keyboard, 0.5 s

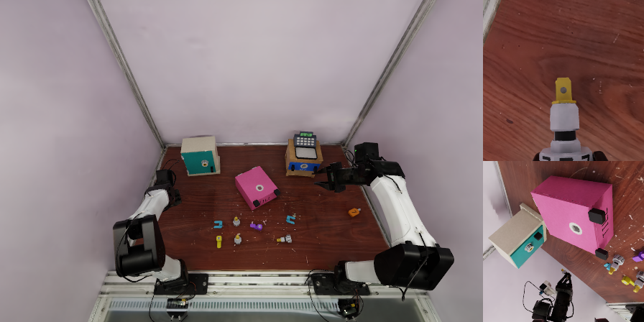R 282 617 428, -64 66 40, 14 61 -78, 30. L -354 805 430, -31 89 33, 89 16 42, 30. Camera 873, -1 77 64, 100 2 0

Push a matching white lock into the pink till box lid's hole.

R> r5 w4 i1 x1 L> d73 r29 w23 k17 e32 j9 x30
